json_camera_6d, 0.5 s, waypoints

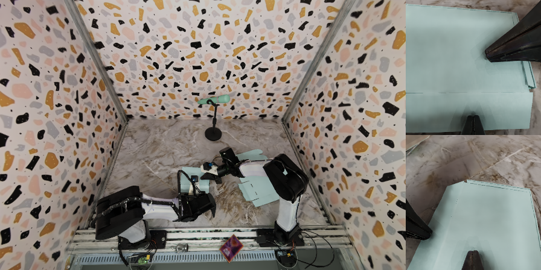R 1 228 875, -88 40 27, -16 -76 63, 0. L -28 291 842, 9 -11 99, 99 -3 -10, 0. Camera 868, 2 -65 -76
{"right": {"position": [0.001, 0.228, 0.875], "rotation": [-0.456, -0.507, -0.731, -0.157, -0.763, 0.627], "gripper": 0.000}, "left": {"position": [-0.028, 0.291, 0.842], "rotation": [-0.046, -0.993, -0.110, 0.995, -0.035, -0.097], "gripper": 0.000}}

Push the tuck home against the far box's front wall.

{"right": {"position": [0.000, 0.231, 0.875], "rotation": [-0.466, -0.508, -0.725, -0.159, -0.758, 0.633], "gripper": 0.000}, "left": {"position": [-0.026, 0.293, 0.845], "rotation": [-0.043, -0.993, -0.109, 0.994, -0.032, -0.101], "gripper": 0.000}}
